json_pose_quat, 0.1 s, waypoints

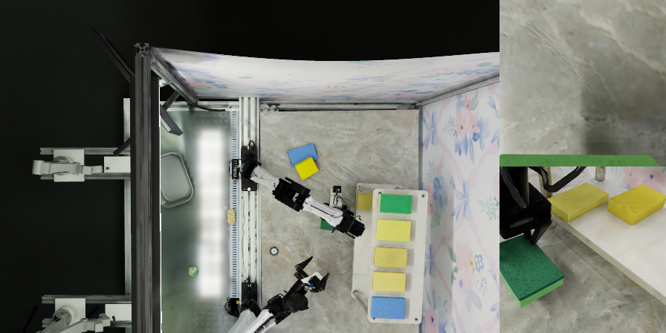R 280 -90 198, 68 67 -31, 71 -70 5, 92. L 352 135 72, -2 13 -99, 100 -8 -3, 56. Camera 5 357 2005, 0 -2 -100, 100 0 0
{"right": {"position": [0.280, -0.090, 0.198], "rotation": [0.209, -0.740, -0.326, -0.549], "gripper": 0.092}, "left": {"position": [0.352, 0.135, 0.072], "rotation": [0.056, -0.735, -0.675, -0.037], "gripper": 0.056}}

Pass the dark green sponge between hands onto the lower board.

{"right": {"position": [0.234, -0.096, 0.130], "rotation": [0.263, -0.711, -0.412, -0.505], "gripper": 0.093}, "left": {"position": [0.301, 0.045, 0.132], "rotation": [0.052, -0.834, -0.547, -0.045], "gripper": 0.015}}
